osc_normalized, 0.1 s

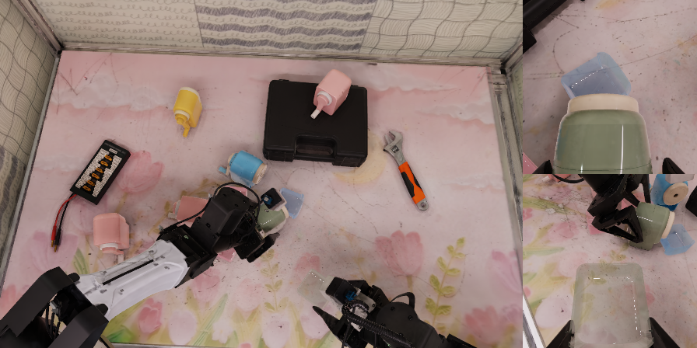R 138 -95 144, 44 66 -60, 83 -56 0, 54. L 293 27 56, 40 -55 -73, -81 -59 0, 77. Camera 77 22 911, 35 1 -94, 5 -100 0

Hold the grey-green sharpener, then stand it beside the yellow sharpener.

[0.000, 0.000, 0.000, 0.000, 0.000, 0.000, 0.72, 0.000, -0.004, 0.001, 0.000, 0.000, 0.000, -0.66]
